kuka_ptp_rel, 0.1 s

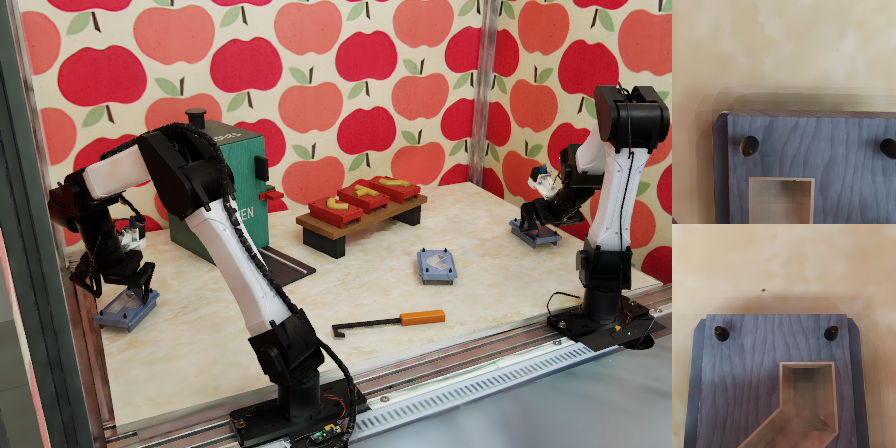R joints -31 86 35 0 -15 -19, 322 -449 42, 65 -10 -75, -13 -99 2, 93. L joints 31 126 101 -59 14 67, 404 499 43, 21 -16 -96, -60 -80 0, 93. Camera -699 577 632, 83 -40 -40, -43 -90 0

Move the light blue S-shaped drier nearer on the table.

R: PTP_REL {A1 0.18, A2 0.56, A3 -0.16, A4 0.67, A5 0.08, A6 0.12}
L: PTP_REL {A1 -0.13, A2 0.15, A3 -0.36, A4 0.35, A5 -0.05, A6 -0.12}
